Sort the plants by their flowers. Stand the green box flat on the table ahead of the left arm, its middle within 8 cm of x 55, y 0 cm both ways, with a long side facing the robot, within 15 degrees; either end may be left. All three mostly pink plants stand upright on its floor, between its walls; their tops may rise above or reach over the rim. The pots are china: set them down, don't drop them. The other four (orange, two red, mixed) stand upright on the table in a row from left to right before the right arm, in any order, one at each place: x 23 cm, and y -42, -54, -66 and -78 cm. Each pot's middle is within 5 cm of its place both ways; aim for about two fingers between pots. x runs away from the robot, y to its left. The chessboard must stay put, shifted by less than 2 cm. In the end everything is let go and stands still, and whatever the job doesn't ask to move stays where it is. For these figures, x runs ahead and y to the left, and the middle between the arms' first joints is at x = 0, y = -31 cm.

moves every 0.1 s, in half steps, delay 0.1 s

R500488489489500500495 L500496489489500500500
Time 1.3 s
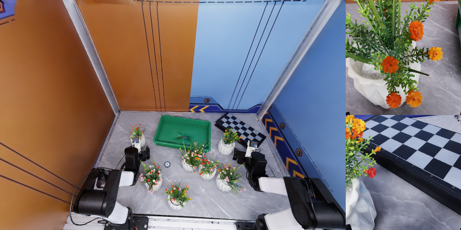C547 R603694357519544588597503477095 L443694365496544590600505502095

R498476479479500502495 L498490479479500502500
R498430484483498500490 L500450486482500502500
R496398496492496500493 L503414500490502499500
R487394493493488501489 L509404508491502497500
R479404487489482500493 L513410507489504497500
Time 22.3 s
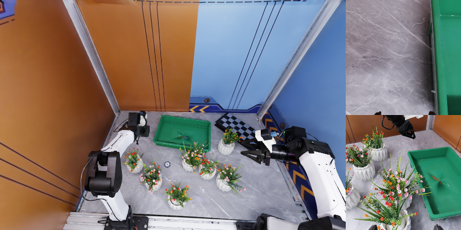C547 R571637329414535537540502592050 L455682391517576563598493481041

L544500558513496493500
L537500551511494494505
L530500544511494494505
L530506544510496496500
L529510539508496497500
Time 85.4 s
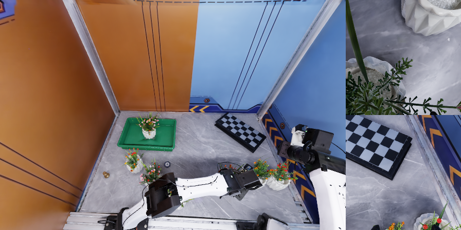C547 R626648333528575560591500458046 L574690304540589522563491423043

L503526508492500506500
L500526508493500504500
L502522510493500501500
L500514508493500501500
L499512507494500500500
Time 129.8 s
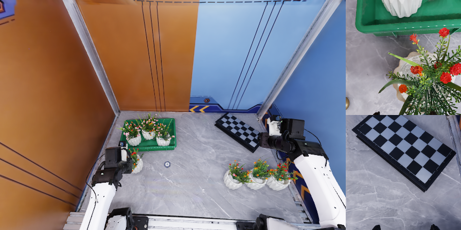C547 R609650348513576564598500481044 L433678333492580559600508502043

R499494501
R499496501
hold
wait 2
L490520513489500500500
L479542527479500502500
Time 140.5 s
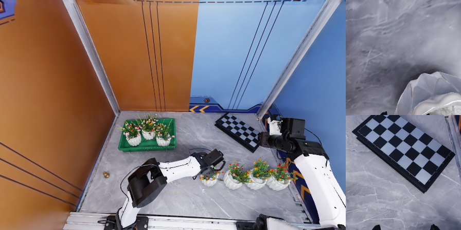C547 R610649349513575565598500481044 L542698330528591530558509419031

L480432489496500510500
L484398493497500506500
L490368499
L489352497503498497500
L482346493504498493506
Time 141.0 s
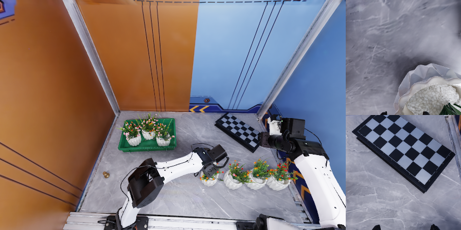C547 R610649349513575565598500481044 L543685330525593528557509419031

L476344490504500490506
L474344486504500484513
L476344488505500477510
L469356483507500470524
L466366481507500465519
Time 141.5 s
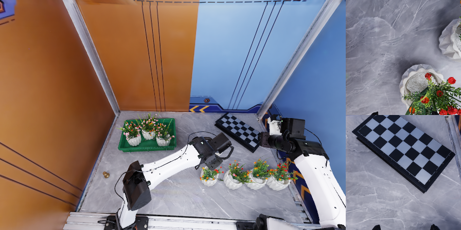C547 R610649349513575565598500481044 L542661328534589530557505418055

L464400482505500472520
L467436490504498479511
L473464499503496486506
L476476502501496490500
L476470502503494489500
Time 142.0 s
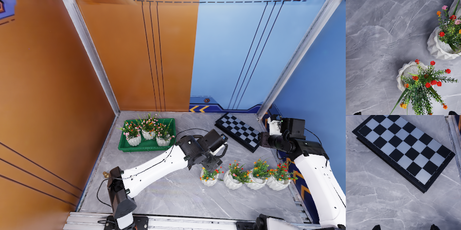C547 R610649349513575565598500481044 L538654324541586529556501417075

L479460504504494487500
L482456507506494486500
L486456509507496487500
L489462509506496489500
L489464509506496489500
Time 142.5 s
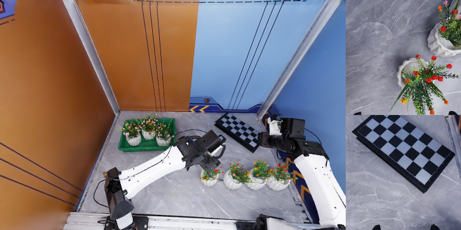C547 R610649349513575565598500481044 L536653324542586529557500418075

L489464509506496489500
L490466507504496490500
L496476504504498493500
L501492501
hold
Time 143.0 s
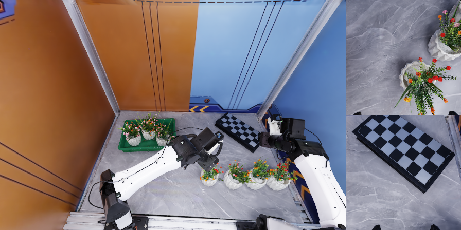C547 R610649349513575565598500481044 L535648325546583532558500418075

hold
hold
hold
hold
hold
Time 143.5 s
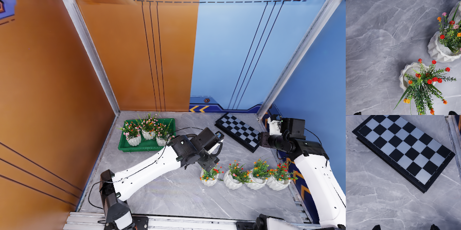C547 R610649349513575565598500481044 L535648325546583532558499419075

hold
hold
hold
hold
hold
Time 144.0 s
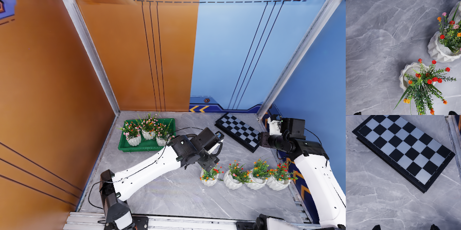C547 R610649349513575565598500481044 L535648325546583532558499419075

hold
hold
hold
hold
hold
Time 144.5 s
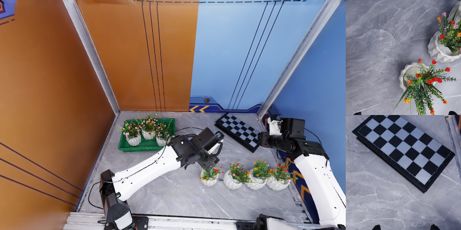C547 R610649349513575565598500481044 L535648325546583532558499419075

done
